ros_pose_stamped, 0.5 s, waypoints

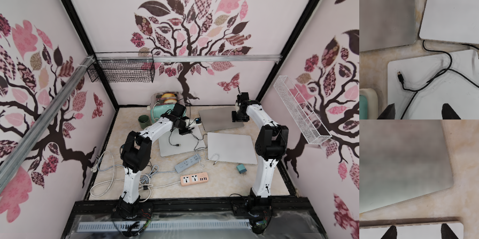R 502 -335 118, 36 -14 -92, -10 -99 11, 49. L 427 -10 130, 29 -57 -77, -95 -10 -29, 49. Camera -123 63 877, 64 -1 -77, -2 -100 -1
right_pose: {position: {x: 0.5017, y: -0.3351, z: 0.1177}, orientation: {x: 0.980, y: -0.038, z: 0.186, w: 0.065}}
right_gripper: {position: 0.0490}
left_pose: {position: {x: 0.4274, y: -0.0098, z: 0.1296}, orientation: {x: 0.665, y: -0.664, z: 0.325, w: 0.105}}
left_gripper: {position: 0.0492}

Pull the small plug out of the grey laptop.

finished: true
